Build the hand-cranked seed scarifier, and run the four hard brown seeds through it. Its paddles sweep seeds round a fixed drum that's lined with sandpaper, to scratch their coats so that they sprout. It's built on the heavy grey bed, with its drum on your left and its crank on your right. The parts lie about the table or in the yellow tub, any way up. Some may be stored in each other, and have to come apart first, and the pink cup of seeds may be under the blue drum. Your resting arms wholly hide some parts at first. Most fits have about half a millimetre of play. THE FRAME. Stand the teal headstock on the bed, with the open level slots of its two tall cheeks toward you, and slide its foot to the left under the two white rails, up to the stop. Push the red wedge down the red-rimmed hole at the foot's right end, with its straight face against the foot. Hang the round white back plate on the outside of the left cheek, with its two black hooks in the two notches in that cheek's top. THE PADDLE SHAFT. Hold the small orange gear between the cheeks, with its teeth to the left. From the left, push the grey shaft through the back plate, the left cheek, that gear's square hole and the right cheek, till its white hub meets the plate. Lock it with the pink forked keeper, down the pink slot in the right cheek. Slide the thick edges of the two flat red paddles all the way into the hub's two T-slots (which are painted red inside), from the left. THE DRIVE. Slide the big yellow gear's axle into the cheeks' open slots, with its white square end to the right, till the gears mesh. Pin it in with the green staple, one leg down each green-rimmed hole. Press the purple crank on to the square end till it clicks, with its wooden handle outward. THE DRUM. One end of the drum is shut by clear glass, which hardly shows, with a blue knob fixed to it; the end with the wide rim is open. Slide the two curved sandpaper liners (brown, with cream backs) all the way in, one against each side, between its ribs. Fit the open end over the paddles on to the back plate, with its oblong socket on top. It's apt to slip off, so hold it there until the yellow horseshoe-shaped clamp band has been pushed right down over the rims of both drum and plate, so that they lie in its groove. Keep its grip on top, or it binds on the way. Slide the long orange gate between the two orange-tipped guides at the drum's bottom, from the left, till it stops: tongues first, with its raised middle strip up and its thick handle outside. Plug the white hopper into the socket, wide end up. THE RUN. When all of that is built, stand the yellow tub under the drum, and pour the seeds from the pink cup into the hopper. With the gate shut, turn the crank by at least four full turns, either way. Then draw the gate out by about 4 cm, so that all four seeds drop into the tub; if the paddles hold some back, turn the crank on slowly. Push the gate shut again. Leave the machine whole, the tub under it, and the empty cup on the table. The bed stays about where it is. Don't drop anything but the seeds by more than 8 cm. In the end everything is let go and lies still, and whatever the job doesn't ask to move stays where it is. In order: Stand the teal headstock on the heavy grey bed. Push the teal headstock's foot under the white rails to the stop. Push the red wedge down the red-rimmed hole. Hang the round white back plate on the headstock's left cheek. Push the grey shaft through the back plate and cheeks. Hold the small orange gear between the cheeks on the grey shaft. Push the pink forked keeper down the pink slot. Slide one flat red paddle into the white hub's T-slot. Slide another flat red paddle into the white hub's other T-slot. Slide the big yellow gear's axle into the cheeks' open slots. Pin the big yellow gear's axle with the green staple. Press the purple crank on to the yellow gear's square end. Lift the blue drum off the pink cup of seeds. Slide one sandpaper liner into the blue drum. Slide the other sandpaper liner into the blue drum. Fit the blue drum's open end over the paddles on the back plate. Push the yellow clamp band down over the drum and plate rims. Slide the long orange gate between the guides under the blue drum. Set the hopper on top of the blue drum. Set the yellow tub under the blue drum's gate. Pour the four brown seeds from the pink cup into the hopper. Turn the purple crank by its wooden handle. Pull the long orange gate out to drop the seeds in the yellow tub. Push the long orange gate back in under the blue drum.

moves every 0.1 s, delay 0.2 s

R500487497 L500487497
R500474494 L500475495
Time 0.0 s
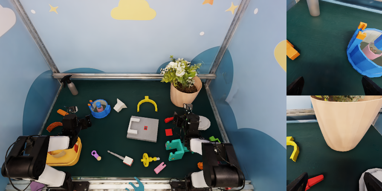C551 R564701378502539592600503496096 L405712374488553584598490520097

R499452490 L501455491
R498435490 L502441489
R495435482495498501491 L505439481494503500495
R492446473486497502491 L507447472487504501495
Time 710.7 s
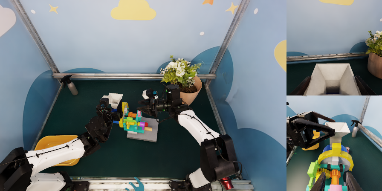C551 R496662363404523515515498599037 L465654367515495599599496484072

L499503501
L499505501
L499506501
L499507500
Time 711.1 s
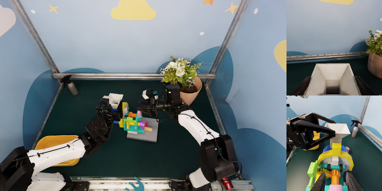C551 R496662363404523515515498599037 L466655367515495599599496484072

L499508500
L499509500
L500508500
L500505500
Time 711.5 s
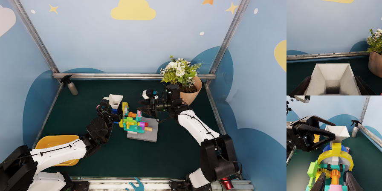C551 R496662363404523515515498599037 L465658367515495599599496485072

L500503500
L500502500
L500502500
L500502500
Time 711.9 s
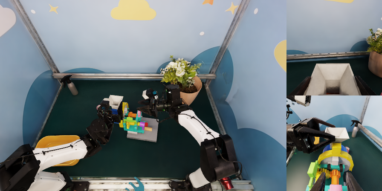C551 R496662363404523515515498599037 L465659367515494599599496485072

L500502500
L500502500
L500502501
L500502500
L500502500
L500502500
L500502501
L500502500
L500502500
L500502500
L500502500
L500502500
L500502501
L500502500
hold
L500502500
L500502500
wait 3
L500501500500500501523
L500500500500500500523
L500500500500500500521
L500495500
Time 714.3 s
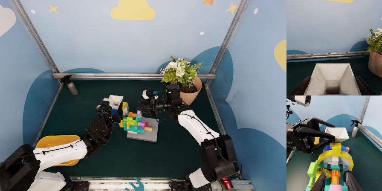C551 R496662363404523515515498599037 L465659367515494599599496485073

L500492500
L500491500
L500491500
L500491500
L501491500
L500492500
L500492500
L500492500
L500492500
L501492500
L500493500
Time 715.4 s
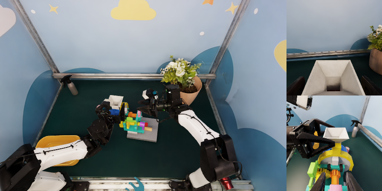C551 R496662363404523515515498599037 L465661367515496599599497485094

L500495500
L500498500
hold
hold
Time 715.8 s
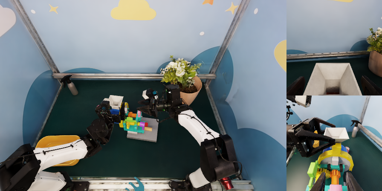C551 R496662363404523515515498599037 L465659367515494599599496485094

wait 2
L499490493498500501500
L499479486496500501500
L496471478491500502500
L493473475487499503500
L480499477479496507500
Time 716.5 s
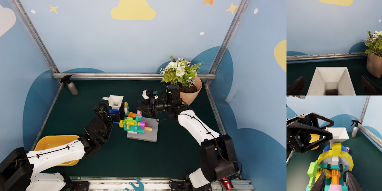C551 R496662363404523515515498599037 L466652364517493598598494483094

L471526480472495511500
L465547482466494515496
L463552480464494515500
L461551478464494514500
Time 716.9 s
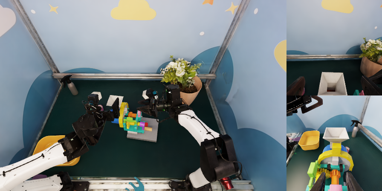C551 R496662363404523515515498599037 L462639357517500599598488483094

L457549476465494513500
L457551474465495512500
L458553471465495511500
L461556470467496511485
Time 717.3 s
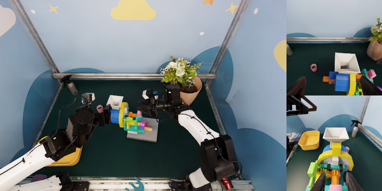C551 R496662363404523515515498599037 L451646350511531594599492491091

L464556469468496510485
L471548474474497508492
L474545475476497507479
L475545475477498506479
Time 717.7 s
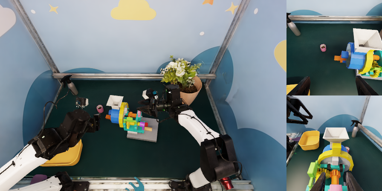C551 R496662363404523515515498599037 L441655344506553584600496496077

L476545476478497506489
L475550475478497506481
L475555473476498507481
L475554474477498507490
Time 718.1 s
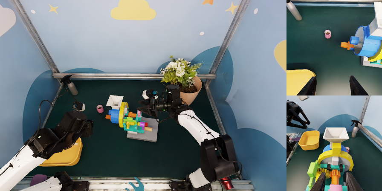C551 R496662363404523515515498599037 L434665338502569572600498499052

L476553473477498507492
L476552472477499507492
L477550472477499507500
L477548472478499506500
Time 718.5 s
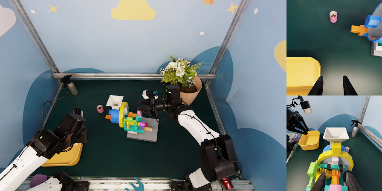C551 R496662363404523515515498599037 L428677333498580559600501502032

L479543473479500506500
L481540475481500506500
L484534477483501505500
L487530479485501505500
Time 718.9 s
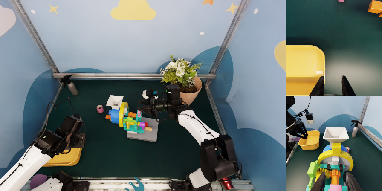C551 R496662363404523515515498599037 L422687328495589546600504504030

L487527480486501505500
L488525481486500505500
L488524481487500505500
L488523482487500505500
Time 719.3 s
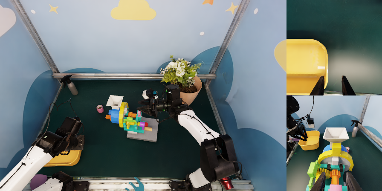C551 R496662363404523515515498599037 L420692326494591540600505504030

L488523481487500505500
L488523482487500504500
L489523481487500504500
L490520483488500504500
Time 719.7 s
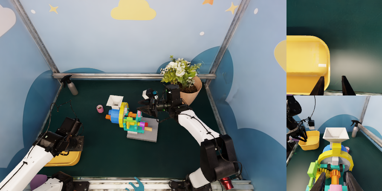C551 R496662363404523515515498599037 L418695325493593536600506504030

L492517484490500504500
L492515485491500504500
L493515485491500504500
L493514485491500504500
